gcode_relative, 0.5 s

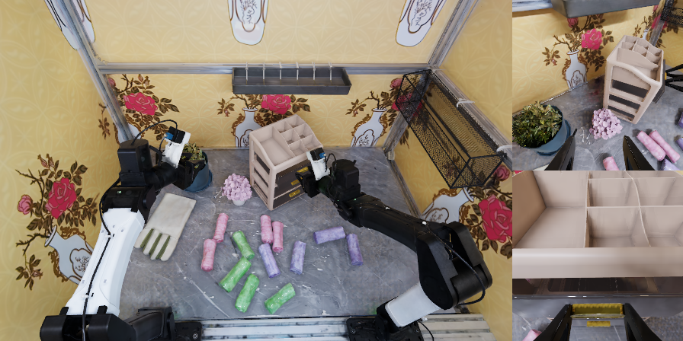R 433 -115 209, 81 47 -36, 51 -86 0, 47. L 367 216 345, 77 -54 -35, -57 -82 0, 45. Camera -140 63 885, 65 -2 -76, -2 -100 1

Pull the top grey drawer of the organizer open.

T1 G91 G1 X-55.9 Y-31.9 Z0.7 A0.0 B0.0 C0.0 S3.8
T2 G91 G1 X0.0 Y0.0 Z0.0 A0.0 B0.0 C0.0 S44.5
